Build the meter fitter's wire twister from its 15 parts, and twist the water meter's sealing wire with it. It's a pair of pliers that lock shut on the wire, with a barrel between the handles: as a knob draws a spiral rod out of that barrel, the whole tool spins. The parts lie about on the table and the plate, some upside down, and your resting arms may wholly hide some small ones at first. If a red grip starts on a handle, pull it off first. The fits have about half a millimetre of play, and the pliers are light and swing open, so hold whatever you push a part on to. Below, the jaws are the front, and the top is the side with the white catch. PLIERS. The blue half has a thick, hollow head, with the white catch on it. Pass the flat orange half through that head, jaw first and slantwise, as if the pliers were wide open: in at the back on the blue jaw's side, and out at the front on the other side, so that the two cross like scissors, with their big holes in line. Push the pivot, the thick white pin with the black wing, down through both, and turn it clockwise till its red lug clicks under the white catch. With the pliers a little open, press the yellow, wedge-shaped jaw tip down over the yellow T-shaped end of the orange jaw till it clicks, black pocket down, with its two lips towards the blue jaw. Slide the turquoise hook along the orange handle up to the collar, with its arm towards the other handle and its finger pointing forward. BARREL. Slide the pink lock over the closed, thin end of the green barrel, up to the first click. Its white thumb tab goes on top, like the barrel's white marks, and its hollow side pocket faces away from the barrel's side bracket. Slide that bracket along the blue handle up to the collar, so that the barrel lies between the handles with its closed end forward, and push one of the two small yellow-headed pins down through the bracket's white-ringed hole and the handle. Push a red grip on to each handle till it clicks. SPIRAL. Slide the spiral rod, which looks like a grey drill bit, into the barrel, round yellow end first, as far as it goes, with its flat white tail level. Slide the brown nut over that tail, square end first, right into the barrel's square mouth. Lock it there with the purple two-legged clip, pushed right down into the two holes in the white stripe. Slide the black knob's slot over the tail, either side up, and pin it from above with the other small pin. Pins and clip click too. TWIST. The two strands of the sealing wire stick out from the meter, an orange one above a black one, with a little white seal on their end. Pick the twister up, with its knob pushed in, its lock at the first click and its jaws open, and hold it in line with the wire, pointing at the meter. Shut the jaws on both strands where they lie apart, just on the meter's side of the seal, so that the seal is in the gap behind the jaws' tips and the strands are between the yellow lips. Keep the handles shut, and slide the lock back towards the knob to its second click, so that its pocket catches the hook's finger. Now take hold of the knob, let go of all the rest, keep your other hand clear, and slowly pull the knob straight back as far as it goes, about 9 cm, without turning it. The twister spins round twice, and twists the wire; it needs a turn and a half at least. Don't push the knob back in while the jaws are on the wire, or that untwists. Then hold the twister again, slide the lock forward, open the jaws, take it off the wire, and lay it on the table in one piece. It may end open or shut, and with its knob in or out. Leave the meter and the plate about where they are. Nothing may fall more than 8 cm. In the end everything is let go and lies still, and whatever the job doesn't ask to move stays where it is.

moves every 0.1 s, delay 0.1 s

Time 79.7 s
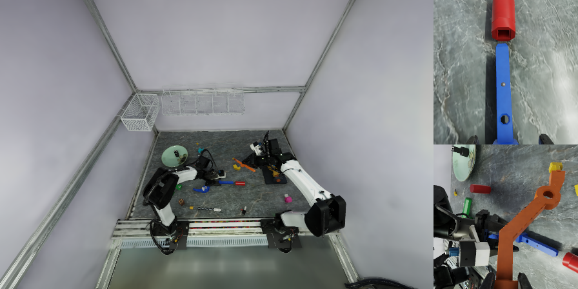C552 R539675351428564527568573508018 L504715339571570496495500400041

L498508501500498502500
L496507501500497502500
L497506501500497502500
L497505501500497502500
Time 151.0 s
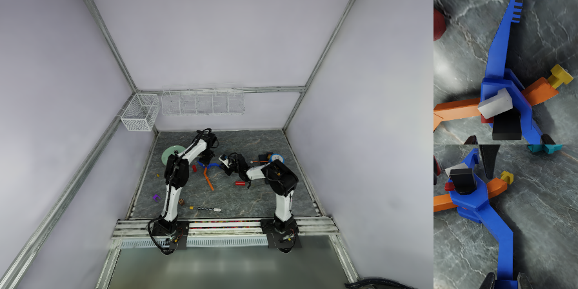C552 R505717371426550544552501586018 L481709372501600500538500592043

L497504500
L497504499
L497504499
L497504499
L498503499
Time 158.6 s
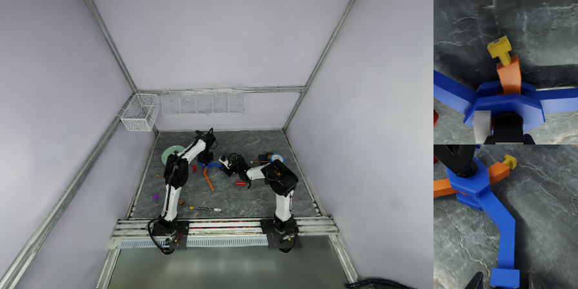C552 R507720369428555542551500586034 L480710371500600496600500505019

R501483501502501506500 L500499500501500500518
R507480497502501505500 L500499500501499500518
R515472494500502504500 L499497499500499501516
R520459495500503504500 L498495497
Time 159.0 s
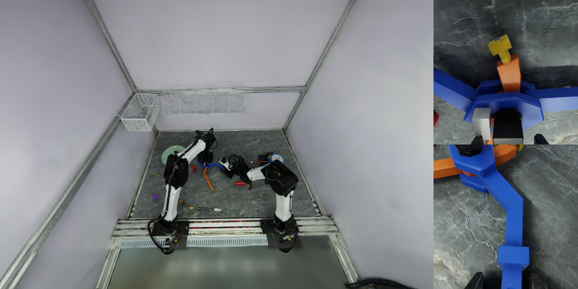C552 R510722366430558541551502586034 L480710371500600496600500505036

R519460503496507502500 L497485497499499501500
R515467508492511499500 L496475498499498502500
R510479511488513496511 L496469495502495506500
R509481516486516494511 L495471488503493510500
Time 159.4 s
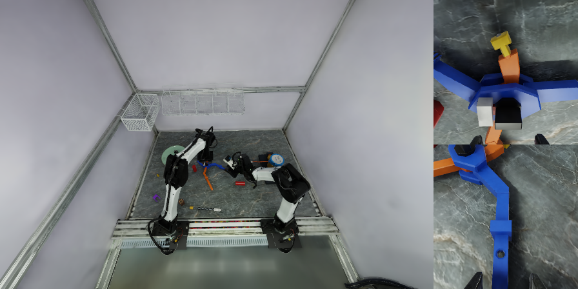C552 R516716365436565541558505582039 L480704372500600497600500506036

R510478516487517494506 L492485474505490517500
R512478514487518493500 L493492466508488520500
R515481510487518492500 L491497461512488522506
R516483508487518492500 L489501463515487523506
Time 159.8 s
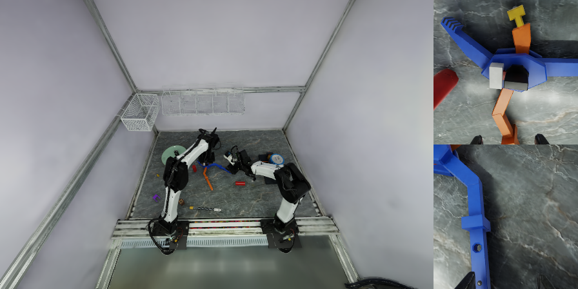C552 R520714368450578538569509572044 L480702361484599500598516512038

R517485506488518491500 L489503470520488521500
R518489504487518490500 L490504476523489519500
R520493502487518489500 L491504481527490516500
R521497500487518488500 L493502485529491514500
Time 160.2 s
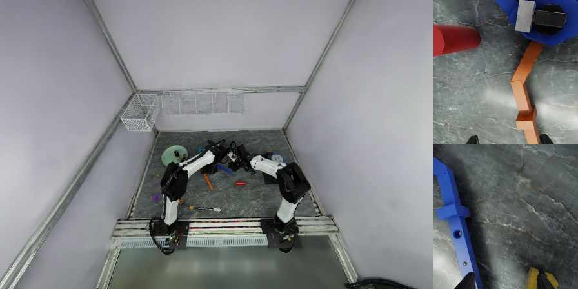C552 R526711369466588534579508560044 L479704349465593513592532521041

R522498497487517487500 L496502489531492511500
R522497497488516487500 L498502492532493508500
R517494499491514490500 L500502495533494505500
R512493501494512492500 L501501498534495503500
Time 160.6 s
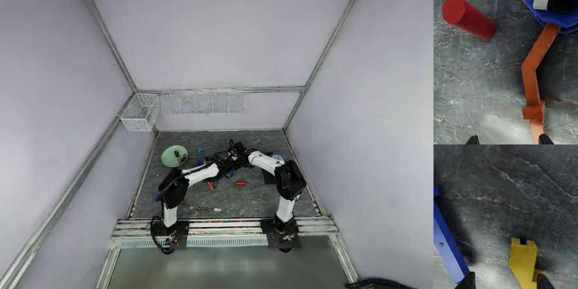C552 R533712366485596523587502549044 L480707342455582537588534533041

R506493503498509496500 L504499501534495500500
R500493507501507500500 L505499502534496498500
R497492508502505502500 L506498504534496496500
R495492510503505503500 L505497504533496495500
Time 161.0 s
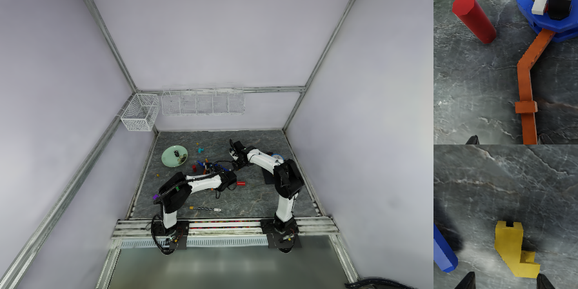C552 R535712365490597521588500547044 L483709340455571554588524541041

R494492510503504503500 L504495505526497495500
R494491511503504503500 L503496505524497496500
R494491511504504503500 L502497504522498496500
R494491511504504503500 L501499502521499497500
